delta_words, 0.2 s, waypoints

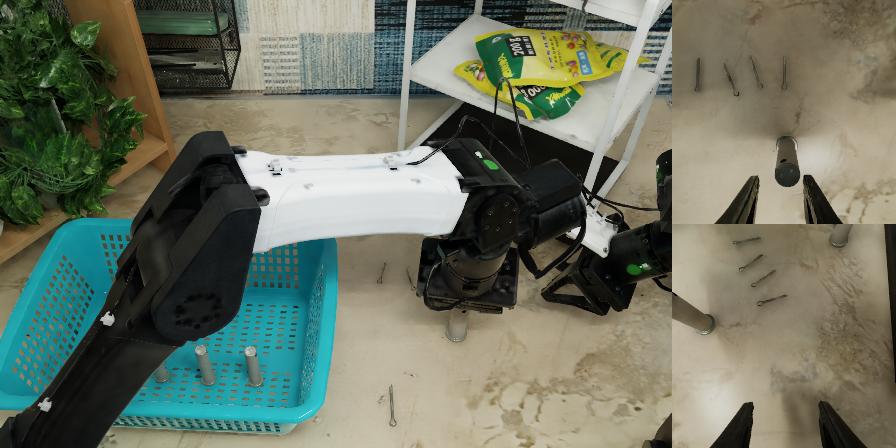R 264 653 530, -56 77 32, 51 1 86, 50. L 134 631 486, 5 94 34, 98 1 -18, 35. Camera 713, -1 72 69, 100 2 0

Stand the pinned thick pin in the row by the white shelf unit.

R right 0 tipaway 0 open 1 L left 7 up 42 near 58 tipnear 7 ccw 2 close 13
